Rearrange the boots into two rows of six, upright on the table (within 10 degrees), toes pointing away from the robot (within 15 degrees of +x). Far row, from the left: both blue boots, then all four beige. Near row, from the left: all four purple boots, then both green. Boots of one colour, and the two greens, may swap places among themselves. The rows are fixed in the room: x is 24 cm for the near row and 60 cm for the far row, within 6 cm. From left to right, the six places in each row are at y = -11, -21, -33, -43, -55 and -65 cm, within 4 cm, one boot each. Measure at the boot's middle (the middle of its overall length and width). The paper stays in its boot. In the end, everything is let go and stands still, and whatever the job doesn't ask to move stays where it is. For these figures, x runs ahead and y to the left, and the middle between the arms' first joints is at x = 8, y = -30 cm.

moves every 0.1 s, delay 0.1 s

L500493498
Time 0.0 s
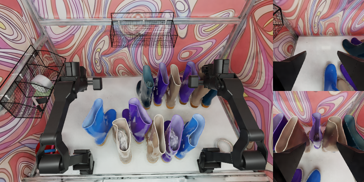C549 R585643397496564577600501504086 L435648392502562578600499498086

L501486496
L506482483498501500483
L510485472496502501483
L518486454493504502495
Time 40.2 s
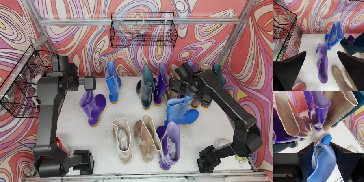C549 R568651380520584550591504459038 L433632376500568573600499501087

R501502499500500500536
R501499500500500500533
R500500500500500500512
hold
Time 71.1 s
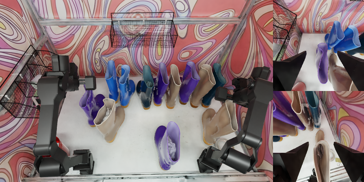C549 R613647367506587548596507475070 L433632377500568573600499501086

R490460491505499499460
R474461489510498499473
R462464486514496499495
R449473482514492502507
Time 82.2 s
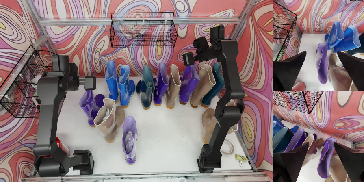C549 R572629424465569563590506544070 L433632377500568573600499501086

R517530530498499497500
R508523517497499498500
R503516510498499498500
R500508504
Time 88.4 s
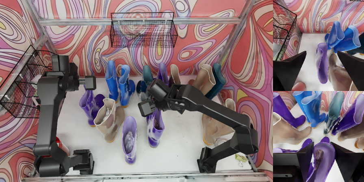C549 R515644360468577556588503547040 L433632377500568573600499501086

R495506501
R499504501
hold
hold
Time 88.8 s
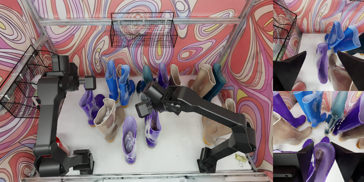C549 R513646360468577556589503546040 L433632377500568573600499501086

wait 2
R498502500501501499490
R497503500501502498490
R497509500
R499513500
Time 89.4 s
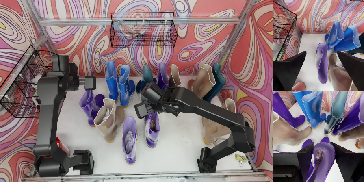C549 R513646360470577557589501546040 L433632377500568573600499501086

R500513500
R500509500
R500504500500500501530
R500501500500500500530
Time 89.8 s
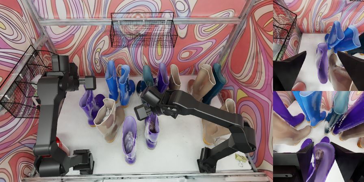C549 R513651360471577557589500545041 L433632377500568573600499501086

R500500500500500500528
R500501500500500500508
R500503499
R500503499
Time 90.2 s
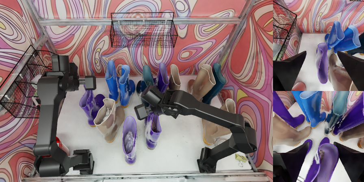C549 R513650361470576558589501545070 L433632377500568573600499501086

hold
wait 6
R501494499
R502487498
R502478496
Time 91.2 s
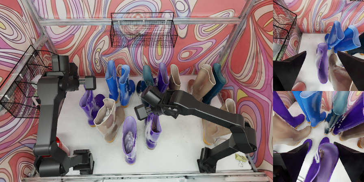C549 R513649360470576557589501545070 L433632377500568573600499501086

R502473494
R507468499499501500460
R512467505498502499460
R521469520499506498470
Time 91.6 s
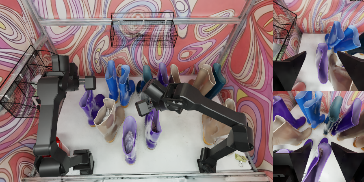C549 R515638359471577557590501544043 L433632377500568573600499501086

R527473532499508498492
R535480546499511497507
R539485552499513497500
R540492557500514497500
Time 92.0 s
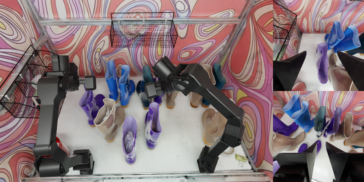C549 R527628374481579559595499532024 L433632377500568573600499501086

R539497558501513497500
R539503559501512497500
R538506559501512497500
R535512555501510497500
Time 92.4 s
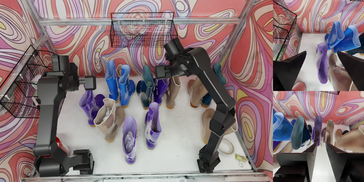C549 R543628398495579561599495514023 L433632377500568573600499501086

R532517551501509497500
R525520540501507498500
R519521531501505499500
R511517519
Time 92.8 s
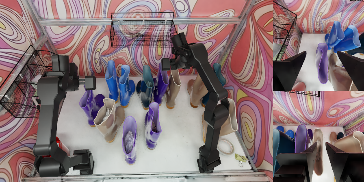C549 R555636417505578562600491502023 L433632377500568573600499501086

R506513511
R502507504
R501502501
hold
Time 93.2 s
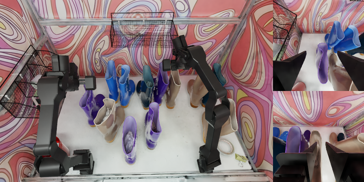C549 R558641421506578562600491501023 L433632377500568573600499501086

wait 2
R502504504500501500500
R503508507
R502515508
R502521507
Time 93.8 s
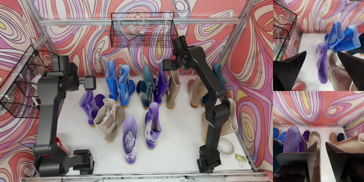C549 R558643423507578562600491500023 L433632377500568573600499501086

R501519505
R501514503
R501506501500500500476
R500502500500500501476
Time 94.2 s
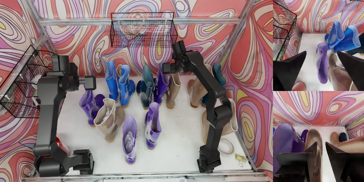C549 R559650424507578562600491500016 L433632377500568573600499501086

R500500500500500500491
hold
hold
hold
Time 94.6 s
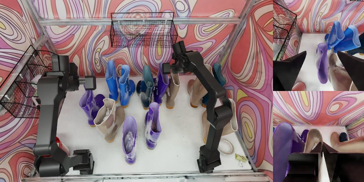C549 R559650424506578562600491501002 L433632377500568573600499501086

R500496501500501501499
R500492500
R501489500500500502499
R499485500
R499490500
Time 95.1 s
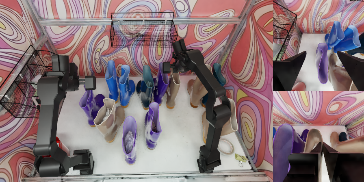C549 R559648424506579561600492500002 L433632377500568573600499501086

R499496500
hold
R499497500
R500498500
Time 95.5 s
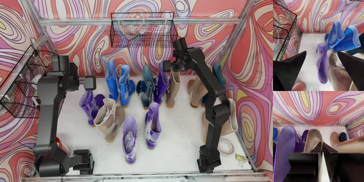C549 R559646424505579561600493501002 L433632377500568573600499501086

R500498501
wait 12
R504498503500499501499
R507497506500497501499
R515495514500493500499
R521495520500491500499
R525498524501489500499
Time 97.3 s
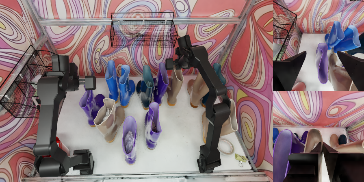C549 R563645428500579561600494506002 L433632377500568573600499501086

R525501525501489500499
R519509521500491500499
R511514516499494500499
R503515508499497500499
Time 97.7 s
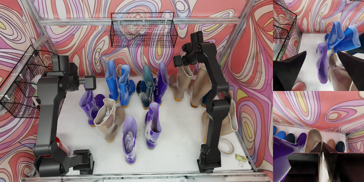C549 R572646437493579561598495519002 L433632377500568573600499501086

R499514503
R498507500499500501523
R500504501499500501523
R500503500499500500518
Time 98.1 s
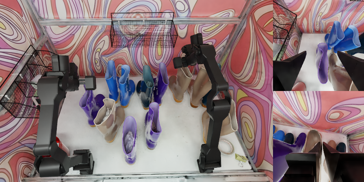C549 R572649438491579561598495521016 L433632377500568573600499501086

R500503500
R501503500
R500503500
R501504500
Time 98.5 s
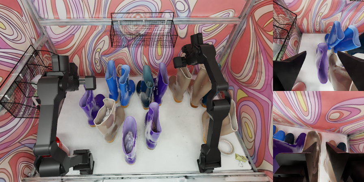C549 R572649438491579561598495521025 L433632377500568573600499501086

hold
hold
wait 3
R499494498
R499489497
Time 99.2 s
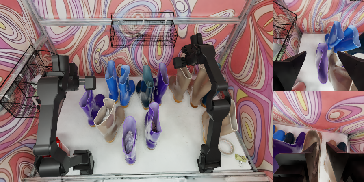C549 R572650438491579561598495521025 L433632377500568573600499501086

R500479495503500501500
R499473494506499501500
R489475492507500502540
R478477490506501503540
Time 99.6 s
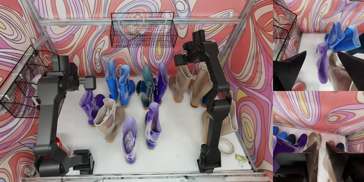C549 R572642436490576564598495521032 L433632377500568573600499501086

R460483486504502505527
R450487484503503507505
R445494484501503507500
R445500486500503506500
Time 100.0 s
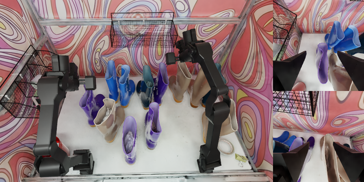C549 R555635430487572569598501518066 L433632377500568573600499501086

R455508491498502504500
R465514494496502503500
R478514498496501502500
R487510499
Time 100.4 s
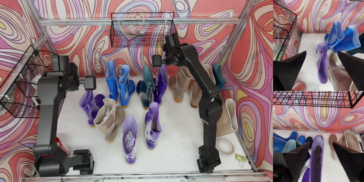C549 R539638427485573567599506515066 L433632377500568573600499501086

R495505500
R499502500
hold
hold
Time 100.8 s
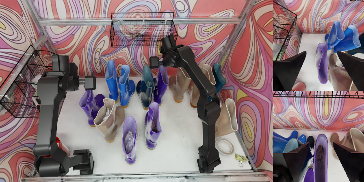C549 R536640427485574566599507515066 L433632377500568573600499501086

R500504501498501500500
R500508501496502499500
R499513502495502499500
R499517503495501499500
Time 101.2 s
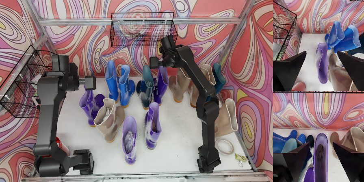C549 R537642427487576564599506513066 L433632377500568573600499501086

R498518504495500499500
R497518504495500499500
R498514503497500500500
R499510502
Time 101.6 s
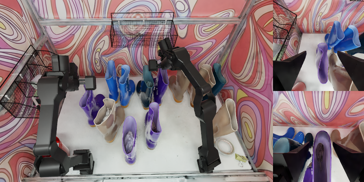C549 R536650429488580559599506512066 L433632377500568573600499501086

R500506501499500500460
R500501500500500500460
R500499500500500500460
R500501500500500500460
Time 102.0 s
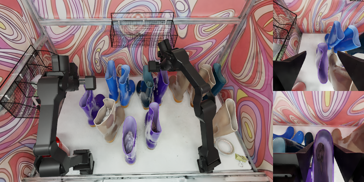C549 R536652429488580558599506512041 L433632377500568573600499501086

R500500500500500500460
R499500500500500500460
R500495500
R500492500502500501490
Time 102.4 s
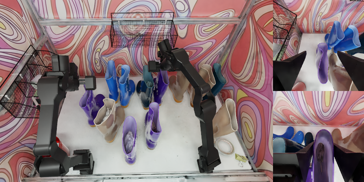C549 R536652429488580558599506512041 L433632377500568573600499501086

R500489500
R500486500503500501490
R500488500
R500493500
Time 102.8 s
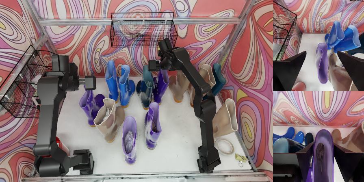C549 R536650429488580559599507512041 L433632377500568573600499501086

R500495501
R500497501
R500497501
R500497501
R500498501
R499498500
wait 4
R501498496
R503496493
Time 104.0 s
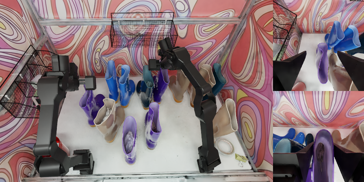C549 R536648429487579560599507512041 L433632377500568573600499501086

R506492484498499498490
R508489476498498498490
R511487464497498498490
R513489456497498498490
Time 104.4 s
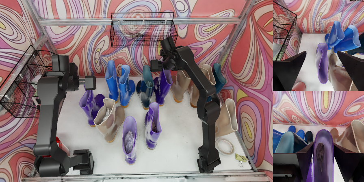C549 R538644421488580559599505513041 L433632377500568573600499501086

R514492446498497498490
R515495440498497499490
R515499437
R514500437500499500490
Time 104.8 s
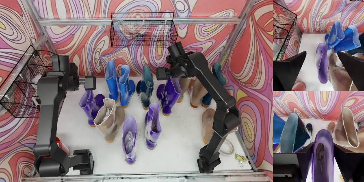C549 R544639399487581556598504517041 L433632377500568573600499501086

R511501436
R510501436
R507503439499499499490
R504504442
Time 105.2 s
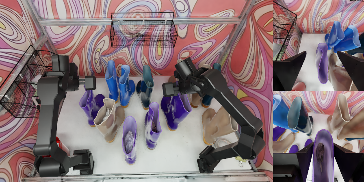C549 R548638373486581557598503519041 L433632377500568573600499501086

R499508453498499499490
R496511461498500499490
R493516474498500500490
R491518483
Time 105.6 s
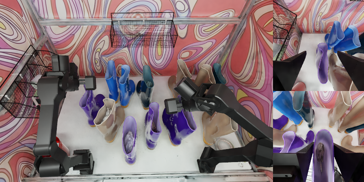C549 R547641355486582556598503520041 L433632377500568573600499501086

R493518491
R495518495500499500490
R499514499
R501511501
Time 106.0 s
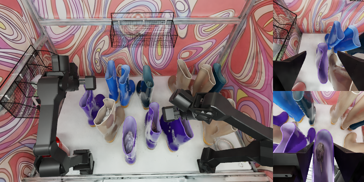C549 R545647351485582555598504521041 L433632377500568573600499501086

R501505501500500500526
R500503500500501500526
R500501500499500499525
R500501500499500499505
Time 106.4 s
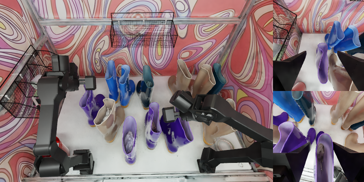C549 R545648351484581556598505521064 L433632377500568573600499501086

R500503500
R500504499
hold
hold
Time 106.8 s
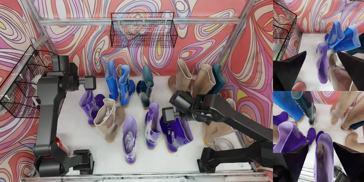C549 R545649351484582556598505521066 L433632377500568573600499501086

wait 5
R500493499
R501486498
R502476496
R503469494
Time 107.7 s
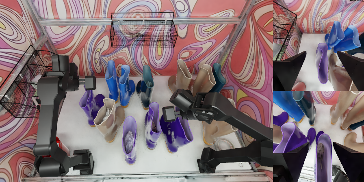C549 R546645351485582555598504521066 L433632377500568573600499501086

R514467498502500506500
R524468502505500510500
R536474505505502509500
R543479506504505506500
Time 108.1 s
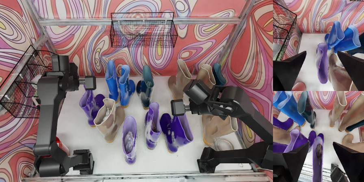C549 R553633350479578559597512520066 L433632377500568573600499501086

R545486506503508502500
R541490505503508500500
R539494504502509499500
R537496504502510498500
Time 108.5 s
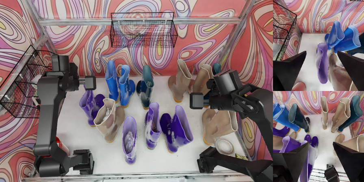C549 R571627353483575564599514509066 L433632377500568573600499501086

R536498504501511497500
R537500503500511497500
R538501503500511497500
R537503503499510497500
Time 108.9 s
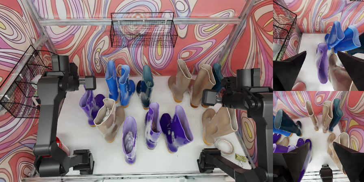C549 R586627354495575566599511494066 L433632377500568573600499501086

R540508503498510497500
R544512504497510497500
R539520505497507499500
R533525506497505500500
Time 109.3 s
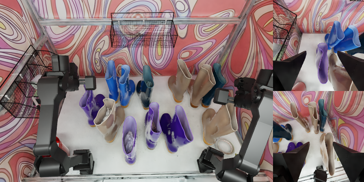C549 R603631355508577564598507480066 L433632377500568573600499501086

R520521505498502501500
R511515503
R503508501
R501503501
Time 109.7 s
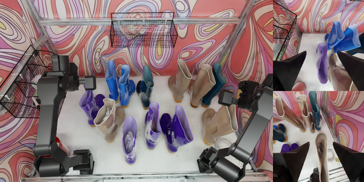C549 R611639358508579561597509476066 L433632377500568573600499501086

R500500500
hold
hold
hold
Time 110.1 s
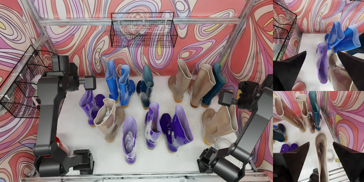C549 R611639358508579561597508476066 L433632377500568573600499501086

hold
R500504500500501500500
R500509501
R500514503499501499500
R500518504
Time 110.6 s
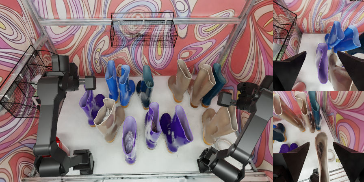C549 R610642358508579561597508476066 L433632377500568573600499501086

R500521504
R501521504
R500516504
R500511503
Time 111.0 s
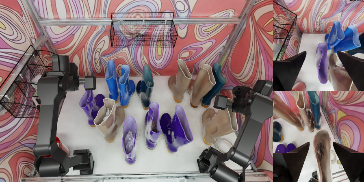C549 R610650360509579560597507476066 L433632377500568573600499501086

R500505502501500500460
R500502500500500500460
R500499500500500500460
R500499500500500500461
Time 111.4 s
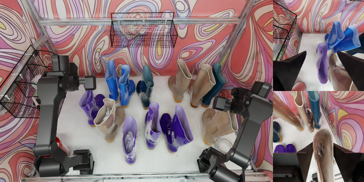C549 R610652360509579560597508475040 L433632377500568573600499501086

R501500500500500500461
R501499501500500500461
R500496500
R500492500
